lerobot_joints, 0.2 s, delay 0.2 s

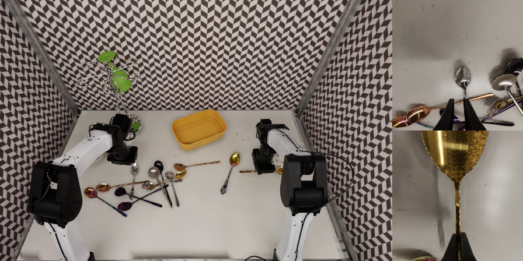R joints 1 117 88 -64 0 88, 372 -300 40, -5 0 -100, -100 -4 5, 5. L joints -12 111 87 -57 -1 -6, 394 231 78, 15 -1 -99, -9 -100 0, 12. Camera -88 -41 889, 62 0 -78, 0 -100 0
{"right_j1.pos": 0.5, "right_j2.pos": 116.6, "right_j3.pos": 88.0, "right_j4.pos": -63.5, "right_j5.pos": -0.2, "right_j6.pos": 88.1, "right_grip.pos": 5, "left_j1.pos": -11.6, "left_j2.pos": 110.6, "left_j3.pos": 86.9, "left_j4.pos": -57.1, "left_j5.pos": -1.1, "left_j6.pos": -5.7, "left_grip.pos": 13}

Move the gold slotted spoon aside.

{"right_j1.pos": -0.9, "right_j2.pos": 117.0, "right_j3.pos": 88.3, "right_j4.pos": -61.2, "right_j5.pos": -0.2, "right_j6.pos": 85.8, "right_grip.pos": 0, "left_j1.pos": -13.5, "left_j2.pos": 109.7, "left_j3.pos": 84.4, "left_j4.pos": -60.0, "left_j5.pos": -0.9, "left_j6.pos": -12.8, "left_grip.pos": 26}
